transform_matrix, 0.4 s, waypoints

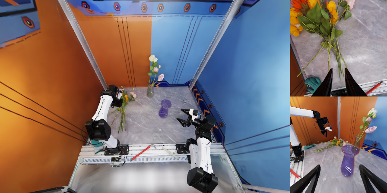R 198 -219 252, 57 82 -2, 82 -57 1, 93. L 339 294 192, 26 -8 -96, -18 -98 3, 29. Camera -133 59 878, 64 -1 -77, -2 -100 -1
right matrix: 0.006 0.819 0.573 0.198 0.022 -0.573 0.819 -0.219 1.000 0.007 -0.021 0.252; gripper: 0.093
left matrix: 0.948 -0.179 0.265 0.339 -0.163 -0.983 -0.082 0.294 0.275 0.034 -0.961 0.192; gripper: 0.029

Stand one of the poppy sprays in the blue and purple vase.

left matrix: 0.984 -0.160 0.083 0.318 -0.158 -0.987 -0.030 0.315 0.086 0.016 -0.996 0.168; gripper: 0.028
